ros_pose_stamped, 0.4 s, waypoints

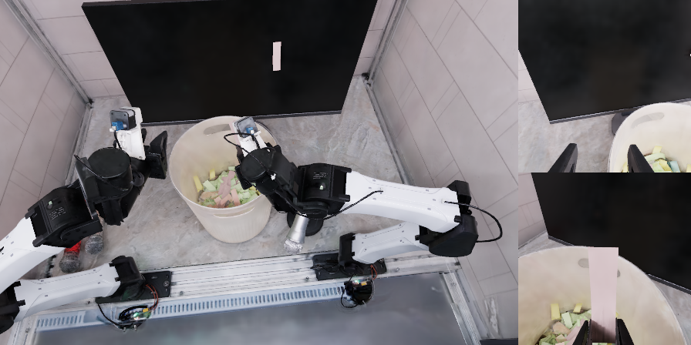R 207 -39 337, 87 36 -33, 40 -91 6, 17. L 221 146 391, 95 -23 -20, -24 -97 -2, 40. Camera -181 -44 881, 51 -3 -86, -10 -99 -2
right_pose: {position: {x: 0.2072, y: -0.0385, z: 0.3366}, orientation: {x: -0.795, y: -0.185, z: -0.570, w: 0.097}}
right_gripper: {position: 0.0169}
left_pose: {position: {x: 0.2215, y: 0.1462, z: 0.3911}, orientation: {x: 0.769, y: -0.098, z: 0.627, w: 0.069}}
left_gripper: {position: 0.0401}

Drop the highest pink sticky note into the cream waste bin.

right_pose: {position: {x: 0.1995, y: -0.0325, z: 0.3450}, orientation: {x: -0.795, y: -0.166, z: -0.574, w: 0.104}}
right_gripper: {position: 0.0028}
left_pose: {position: {x: 0.2249, y: 0.1489, z: 0.3950}, orientation: {x: 0.767, y: -0.096, z: 0.631, w: 0.067}}
left_gripper: {position: 0.0405}
